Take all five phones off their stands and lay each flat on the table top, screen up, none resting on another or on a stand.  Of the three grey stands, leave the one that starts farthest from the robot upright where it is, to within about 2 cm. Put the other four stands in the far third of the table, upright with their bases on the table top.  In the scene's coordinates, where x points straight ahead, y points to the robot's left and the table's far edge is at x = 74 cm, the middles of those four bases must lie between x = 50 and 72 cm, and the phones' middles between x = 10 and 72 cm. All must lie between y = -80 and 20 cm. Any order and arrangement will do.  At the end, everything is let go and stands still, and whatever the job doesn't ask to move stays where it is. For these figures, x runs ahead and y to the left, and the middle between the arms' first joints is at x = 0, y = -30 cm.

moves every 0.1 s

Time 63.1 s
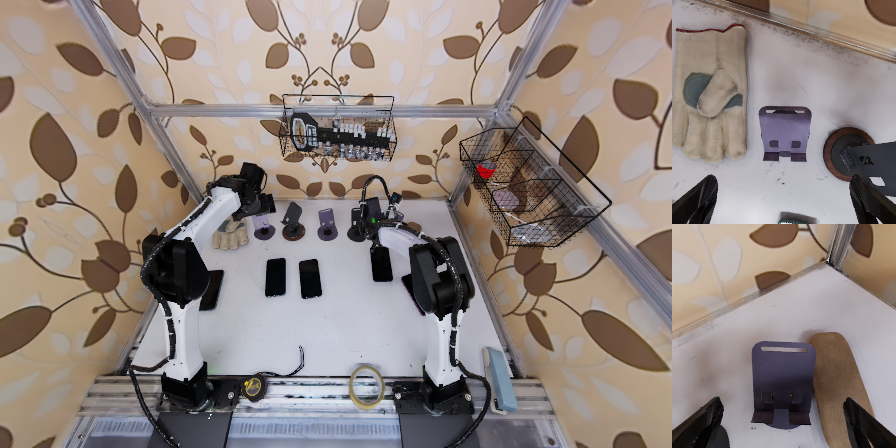C551 R549674402551553568580500440086 L424663402482586548595503531092

R514518523500504500493
R514520522500501501500
R511515515
R506509514500498502500
R501503509
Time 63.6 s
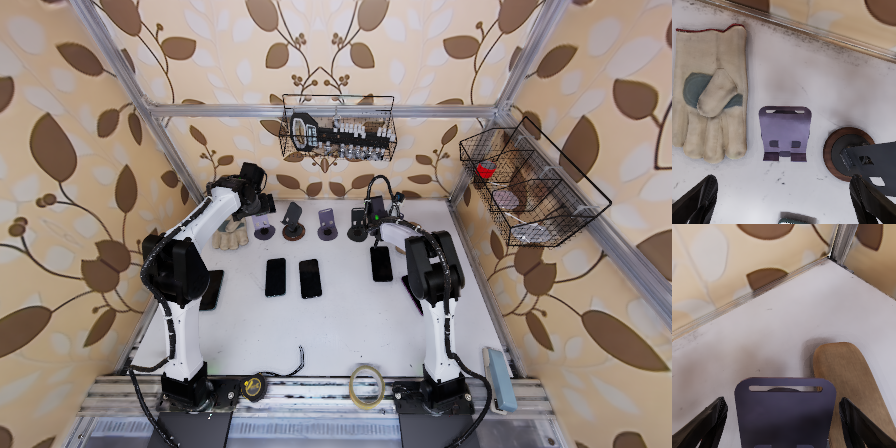C551 R555680409552555566578500438082 L424663402482586548595503531092

R499501505
R499502502
R499502501
R500502501500499500462
R500502500500499500462
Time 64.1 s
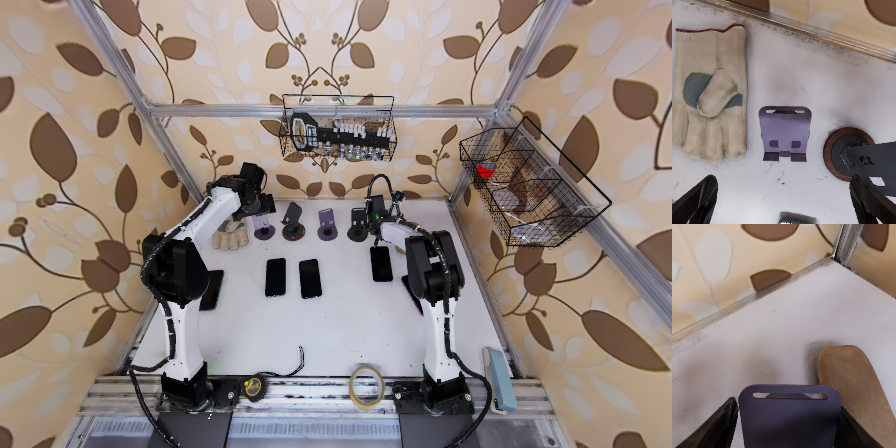C551 R554680410551555566579501439062 L424663402482586548595503531092

R501499497498500500478
R502495494497500499487
R502493492495500499487
R503491491493500498487
R503491496493499498490
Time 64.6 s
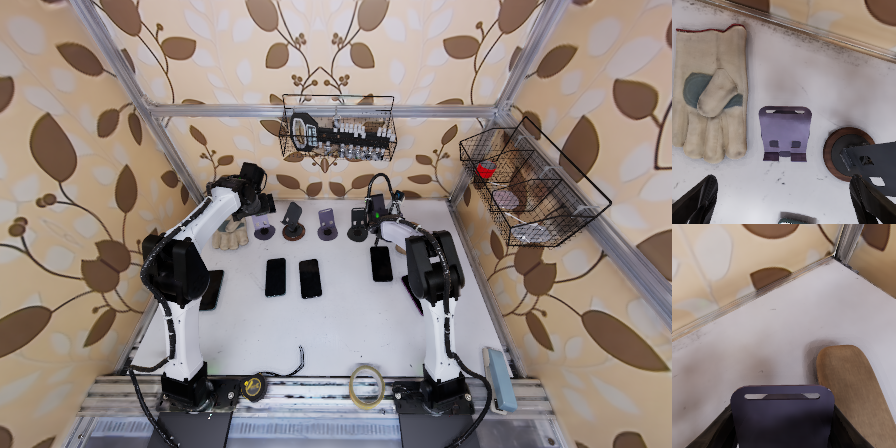C551 R554680409551556565579499439057 L424663402482586548595503531092

R503493502494498499490
R502492511497497499490
R502493518500496500490
R501494521503496500490
R500493522505496500490
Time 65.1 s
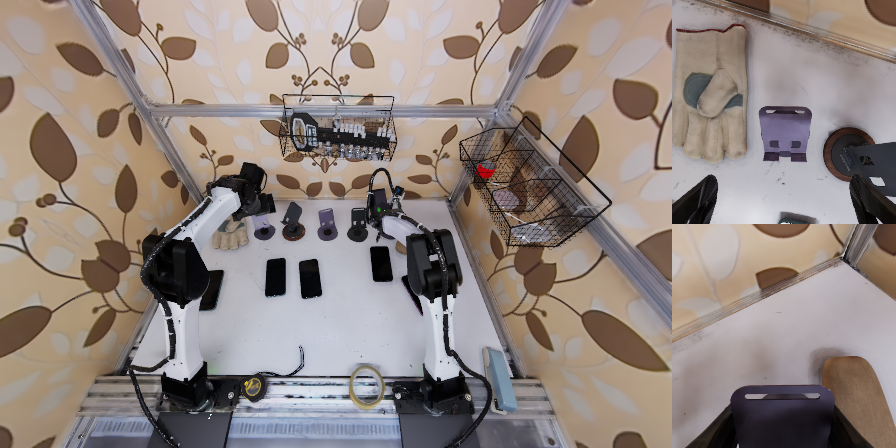C551 R555680414548559565582497442057 L424663402482586548595503531092

R500494518507498500490
R500497513507499500490
R502497507505501499490
R503498503504502499490
R503498501503502499490
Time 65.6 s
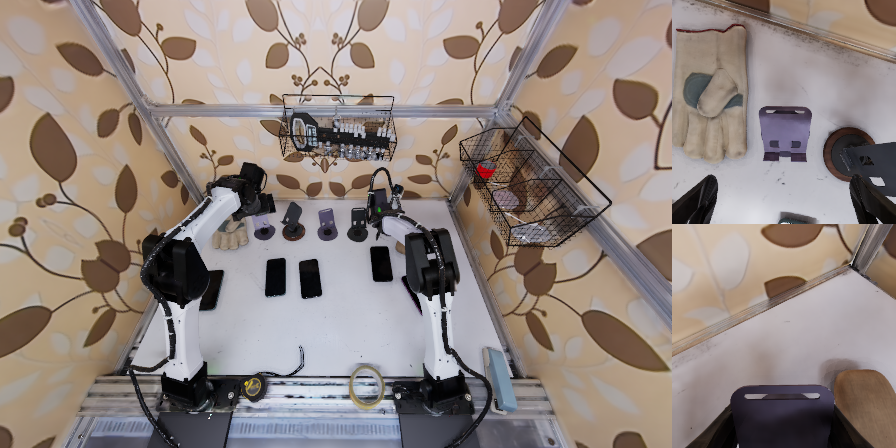C551 R555680418547556568583499444057 L424663402482586548595503531092

R503498500502502499490
R503498500502502499490
R504498499502502499490
R504498499502502499490
R503497499502502499490
R504498499
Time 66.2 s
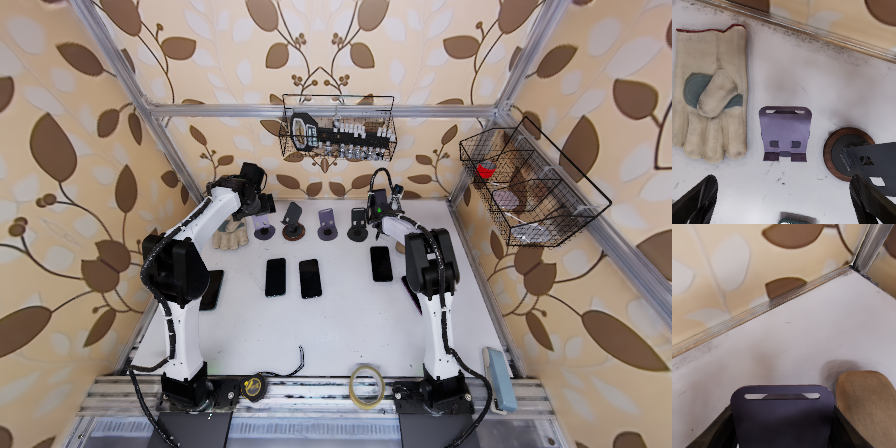C551 R555680418547555569583500444057 L424663402482586548595503531092

R503497499
R503497499
R502498499
R502498499
R501498499
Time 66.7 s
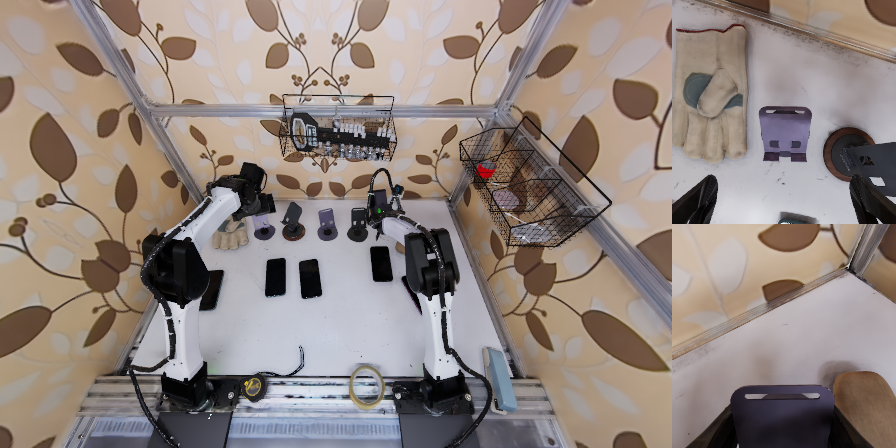C551 R555680418549554569582500442057 L424663402482586548595503531092

hold
hold
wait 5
R500500500500500500519
R500501501500500500519
R500501501500500500515
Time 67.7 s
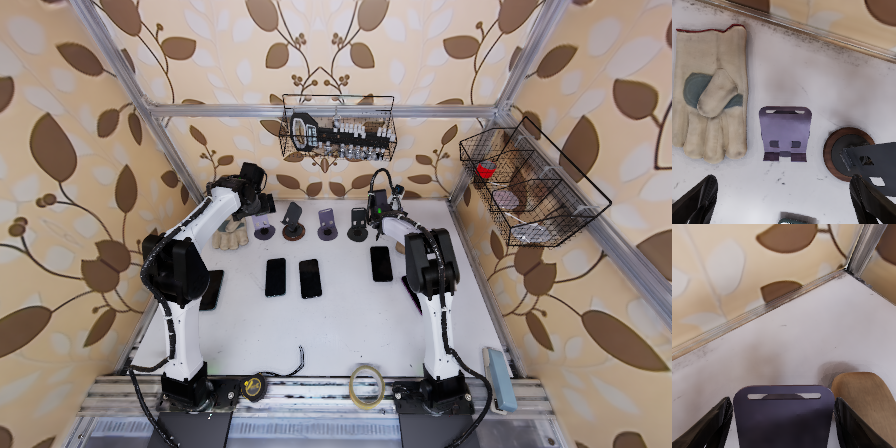C551 R556680418549554569581500442074 L424663402482586548595503531092

R499502500
R495496491497500500500
R492491481495502499500
R488482474495501500500
R486471470496500500500
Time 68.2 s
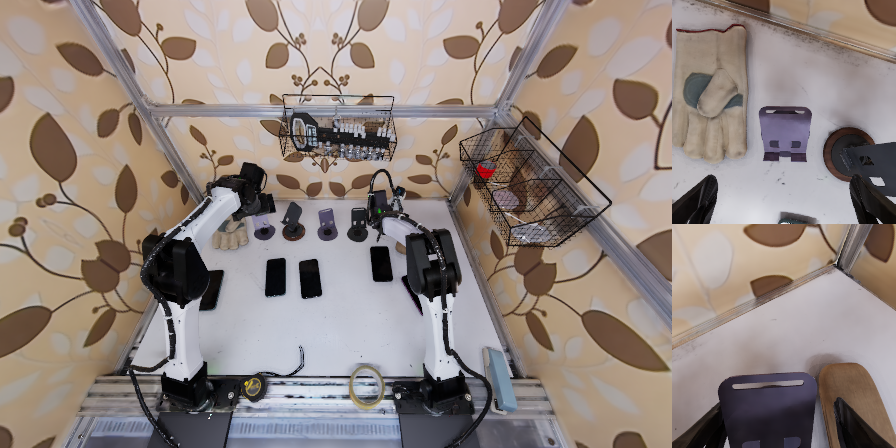C551 R556679413552555565580496440074 L424663402482586548595503531092

R478466466495491503518
R474467462493484505518
R479473461492482506510
R481478466492482506500
R483484475495485505500
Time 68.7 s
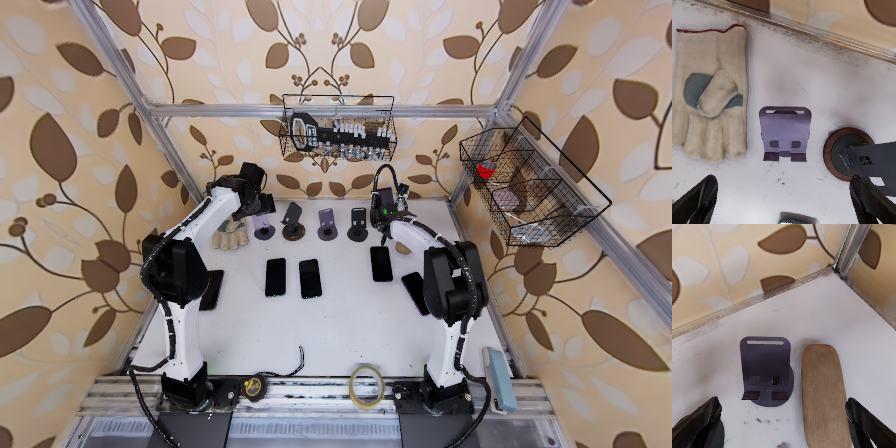C551 R553665400542559569586498449092 L424663402482586548595503531092

R486488482496487504500
R487496489497490503500
R488499494497492503500
R489502497497493502500
R490501498498494502500
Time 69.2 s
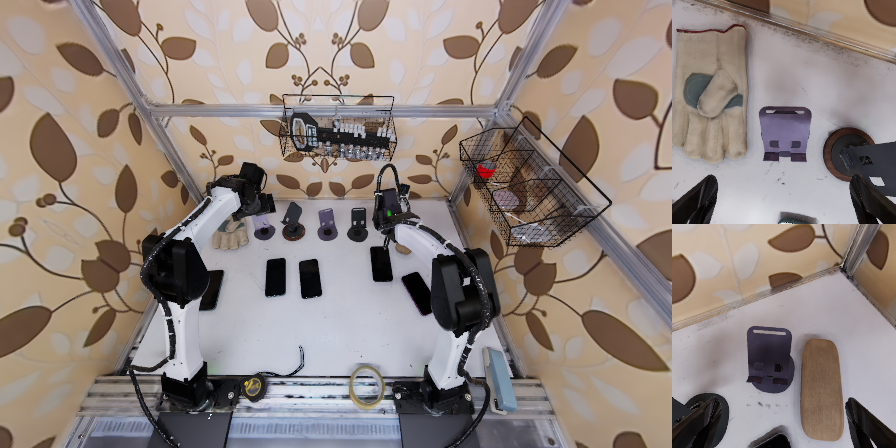C551 R552663397537561570589499454092 L424663402482586548595503531092

R490501498498495502500
R490500498498495502500
R492499498499496502500
R494498498499497501500
R496498499
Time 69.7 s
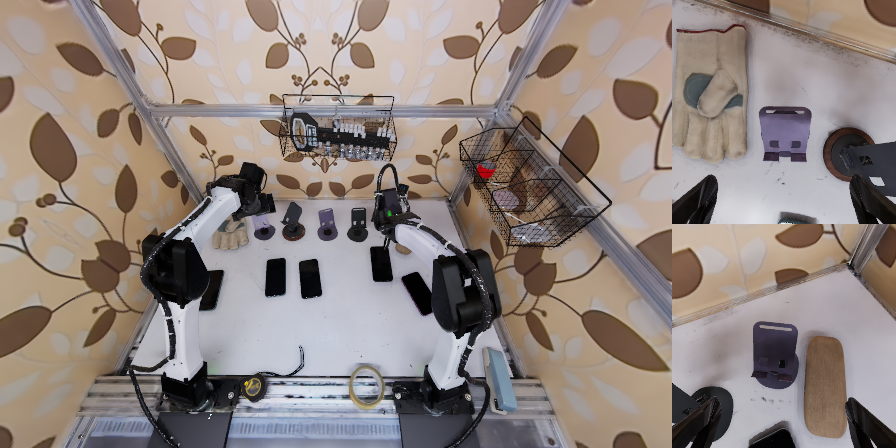C551 R550663397533562571590500457092 L424663402482586548595503531092

R497500499
R498501500
hold
hold
hold
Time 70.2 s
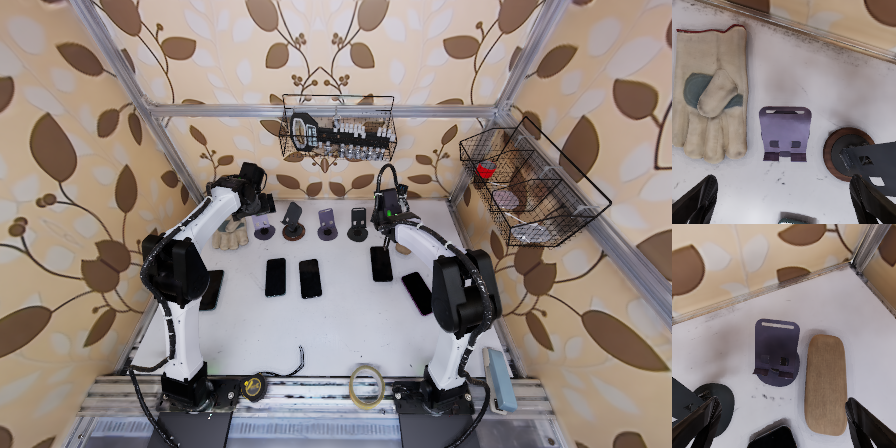C551 R549663396533563571591500458092 L424663402482586548595503531092

hold
hold
hold
hold
hold
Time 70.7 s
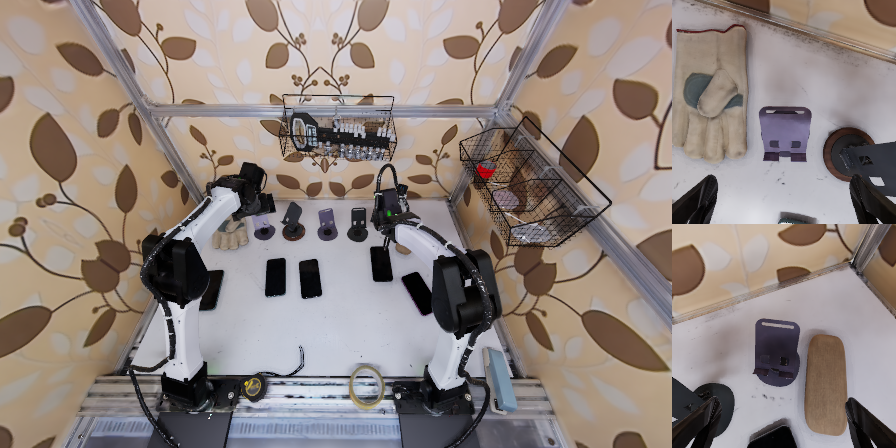C551 R549663396533563571591500458092 L424663402482586548595503531092

hold
hold
hold
hold
hold
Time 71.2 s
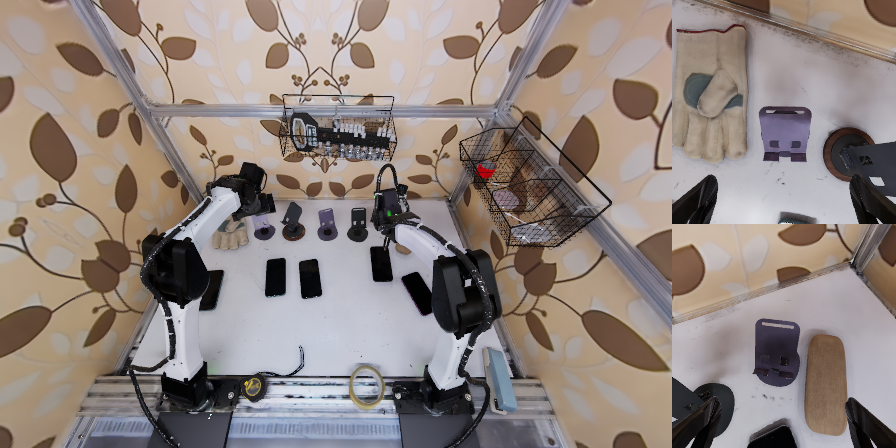C551 R549663396533563571591500458092 L424663402482586548595503531092

done
